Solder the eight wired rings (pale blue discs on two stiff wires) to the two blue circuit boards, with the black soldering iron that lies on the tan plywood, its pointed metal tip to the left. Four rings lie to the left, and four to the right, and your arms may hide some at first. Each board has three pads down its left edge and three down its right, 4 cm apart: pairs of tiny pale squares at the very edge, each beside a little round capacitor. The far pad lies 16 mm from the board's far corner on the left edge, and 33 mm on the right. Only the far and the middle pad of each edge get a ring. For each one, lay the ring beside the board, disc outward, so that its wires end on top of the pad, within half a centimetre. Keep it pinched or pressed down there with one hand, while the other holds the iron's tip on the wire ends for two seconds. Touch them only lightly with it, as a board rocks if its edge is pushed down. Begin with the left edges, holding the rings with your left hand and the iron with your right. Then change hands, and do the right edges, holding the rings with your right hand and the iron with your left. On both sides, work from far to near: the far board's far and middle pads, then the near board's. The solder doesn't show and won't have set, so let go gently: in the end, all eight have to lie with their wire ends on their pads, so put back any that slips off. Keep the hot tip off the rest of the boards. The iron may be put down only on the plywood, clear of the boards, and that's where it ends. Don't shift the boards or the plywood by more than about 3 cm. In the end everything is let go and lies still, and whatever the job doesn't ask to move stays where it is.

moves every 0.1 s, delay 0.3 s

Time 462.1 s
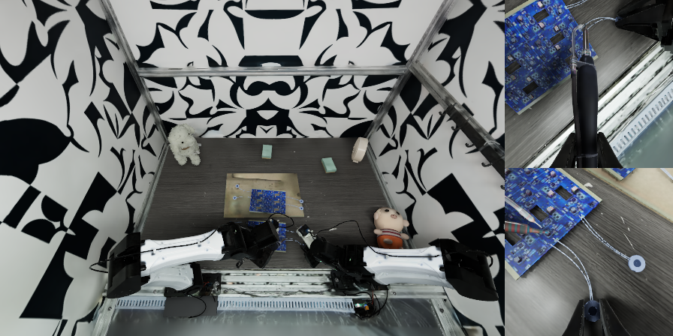C553 R553724316461579547577500564016 L515700300540591510574475437017

L497513499499500503490
L497512500
L496512500
L496512500
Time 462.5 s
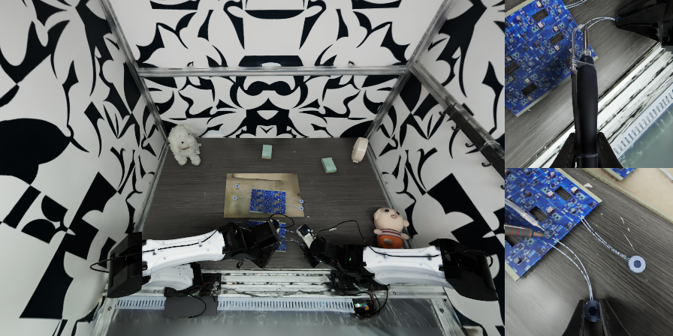C553 R553724316461579547577500564016 L516701300540591510574475437017

L497510499
L498506500
hold
hold
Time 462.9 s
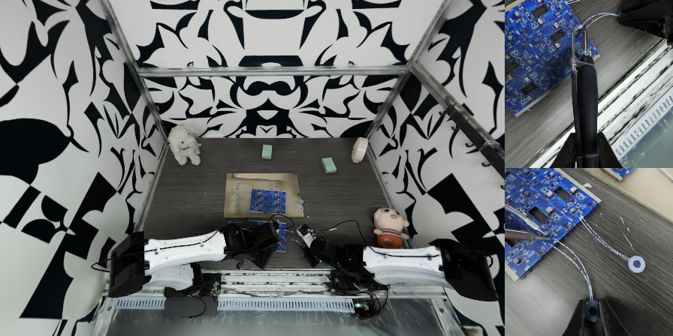C553 R553724316461579547577500564016 L515703300538592509574476438017

hold
hold
hold
R501498501
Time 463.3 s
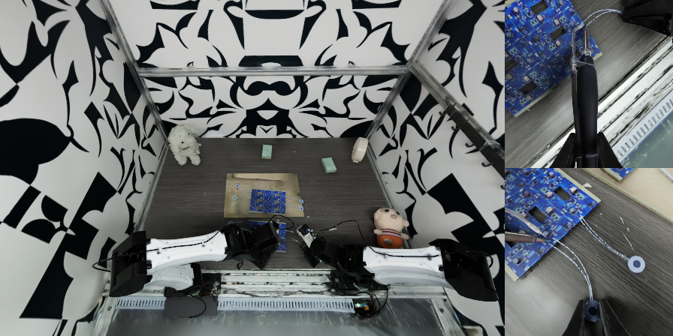C553 R553724316461579547577500564016 L515704300538592509574476438017

R502496502
R501496502
R500497501
R499498501
R498498501
R498499501
R497500500
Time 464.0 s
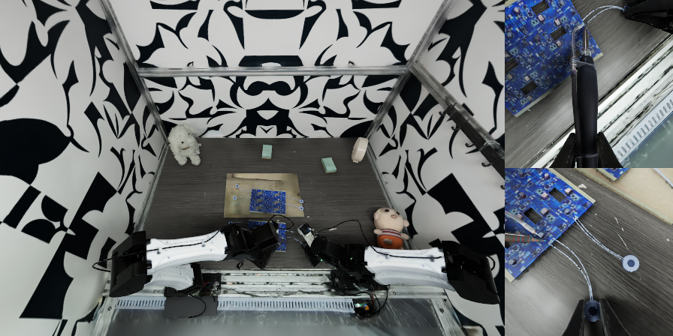C553 R554724317461579548578500563016 L515704300538592509574476438017

R497500500
R497500500
R496499500
R496499500
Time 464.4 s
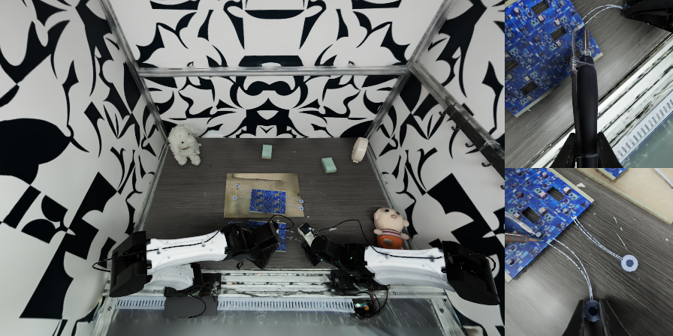C553 R554724317462579547578500563016 L515704300538592509574476438017

R497499500
R497499500
R497499500
R498499500
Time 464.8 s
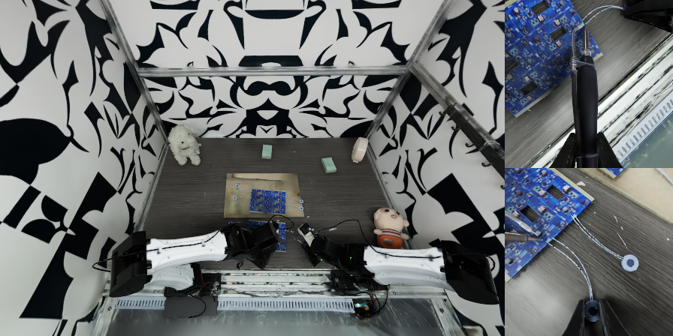C553 R554725317462580547578500563016 L515704300538592509574476438017

R498499500
hold
hold
R502501500
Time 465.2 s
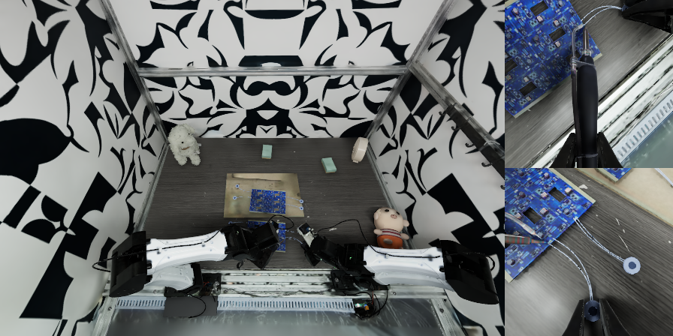C553 R554724317461579547577500563016 L515704300538592509574476438017

R502501500
R502501500
R502501499
R502501499
R502501499
R502501500
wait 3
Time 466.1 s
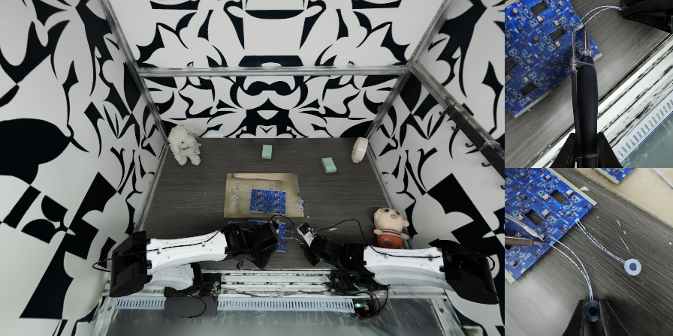C553 R553724317460579547577501564016 L515704300538592509574476438017

hold
hold
R500501500
R499501500
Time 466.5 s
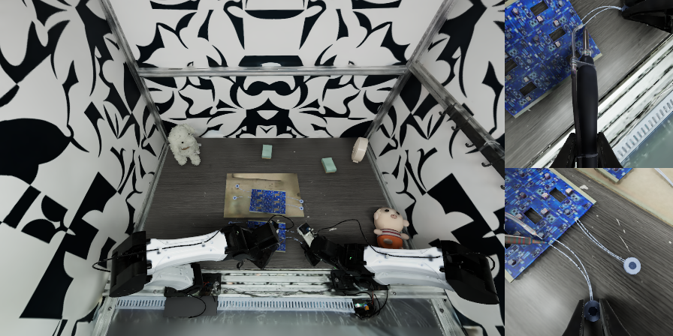C553 R554724317461579547577500564016 L515704300537592509574476438017

hold
R498501500
R498501500
R498501500
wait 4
L500498500
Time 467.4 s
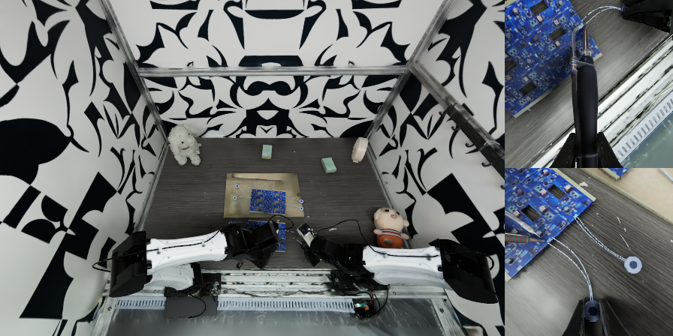C553 R554725317461579547577500564016 L515704300537592509574476438017

L500496500
R500498500 L499493500
R500497500 L500490500
R501497500 L501489500
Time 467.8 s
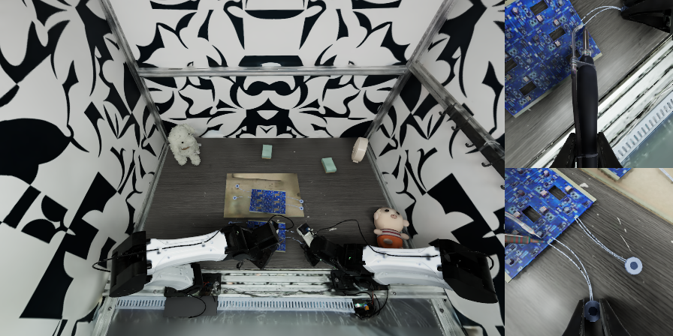C553 R554725317461579547577500564016 L515704300537592509574476438017

R501495500 L503487501
R501494500 L505487502501500497490
R501495499 L506487502501500496490
R501496500 L506488502501500496490
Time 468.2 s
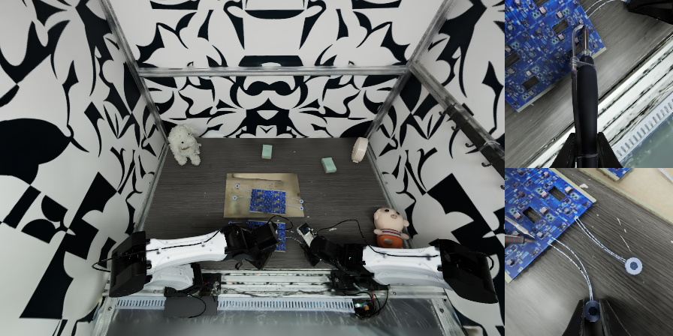C553 R553725317461579547577501563016 L513704299535593508575478438017

R500496500 L506489502501500496490
R499496501 L506489502501500497490
R498495501 L506491502
R497495501 L504494501
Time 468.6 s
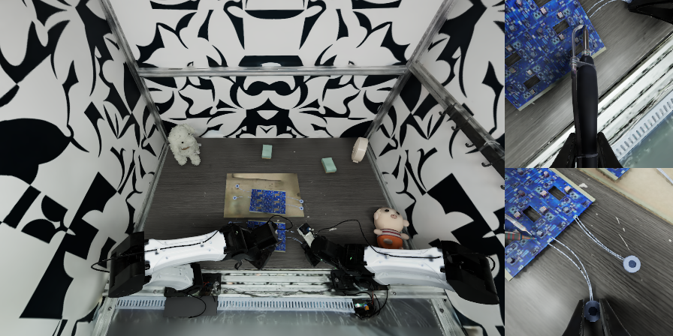C553 R554724317461579547577500563016 L513703299535593508575477438017

R495495501 L502498500
R495496501
R496498501
R498500501
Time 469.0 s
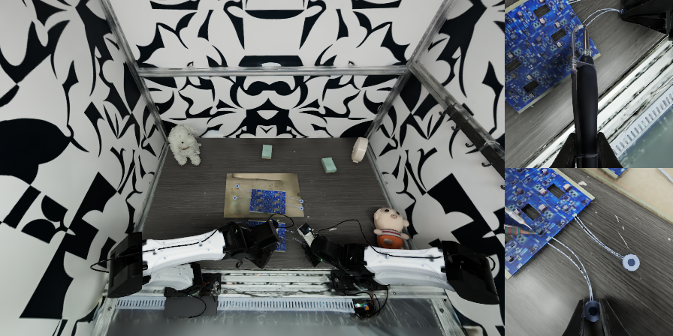C553 R554724317462580547577500563016 L514701300537592509574476438017

hold
R498499501
R498499501
R498499501
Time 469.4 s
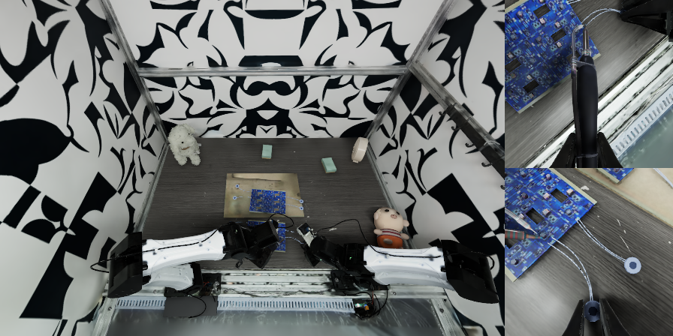C553 R553724317461579547577500563016 L514701300537592509574476438017

R498499500
R498499500
R498499500
R499499501
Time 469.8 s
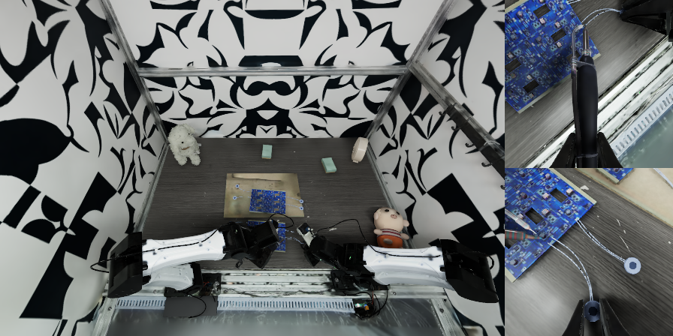C553 R553724317462580547577500563016 L514701300537592509574476438017

hold
hold
hold
hold
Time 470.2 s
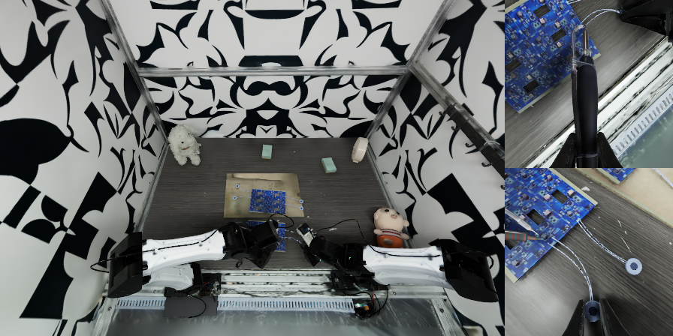C553 R553723317461579547577500563016 L514701300537592509574476438017

hold
R500501500
R500502500 L500501500
R500503500
R500504500 L500503500
R501505499 L500505500
R502505499 L499507500
R502504499 L499508500
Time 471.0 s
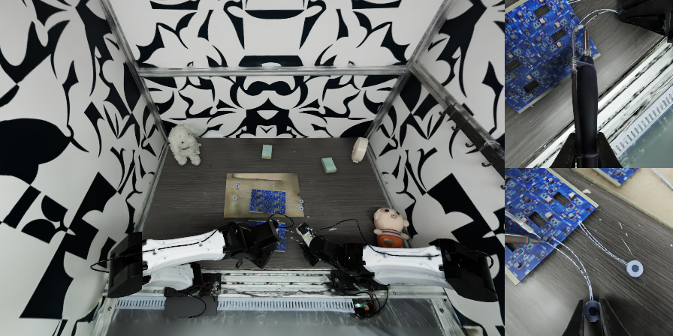C553 R552723317461579548577500563016 L514701300537592509574476438017

R503505499 L499509500
R504505499 L499509500
R504505498 L499508499
R504505498 L499507500
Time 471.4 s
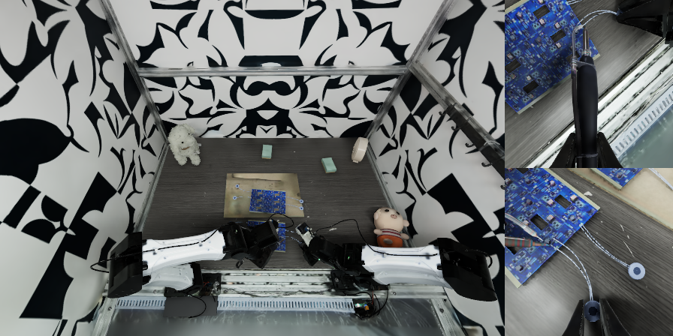C553 R552723317460578548577501563016 L514701300538592509574476438017

R504505498 L499508499
R504505498 L498508500
R503503499 L498507499
L499504500
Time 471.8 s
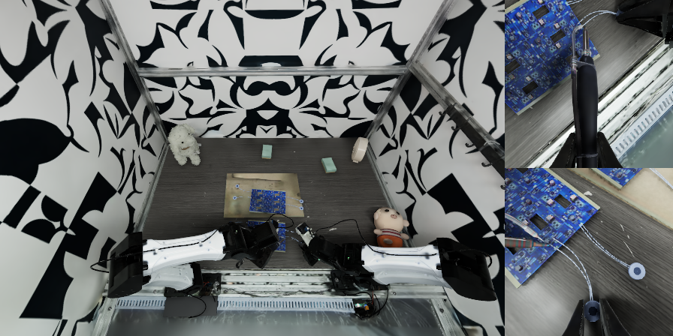C553 R552724317461579548577501563016 L515701300538592509574476438017

hold
hold
hold
hold
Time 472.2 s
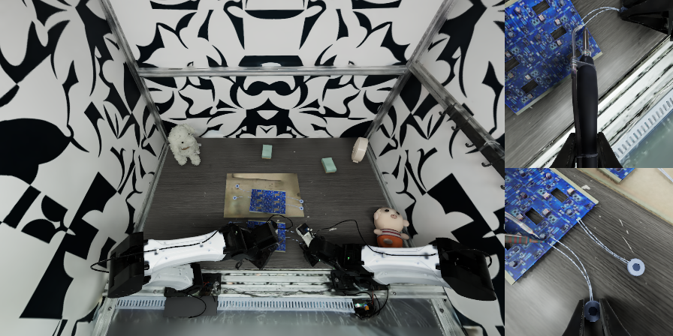C553 R553725317461579548578500563016 L514703300538592509574476438017

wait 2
L500501500
L500502500
L500504501
L500506501
L500505502
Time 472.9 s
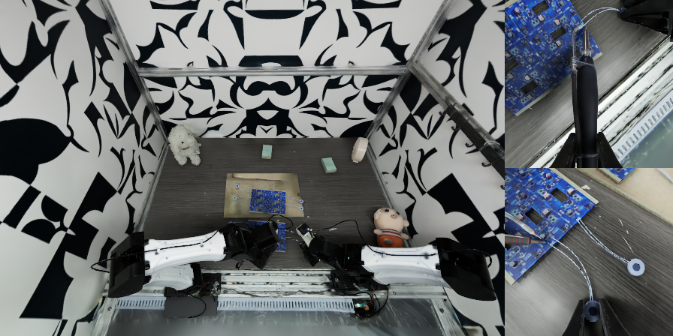C553 R553725317461579548578500563016 L514703300537592509574476438017

L501504502
L501501502
L501501502
L500501502
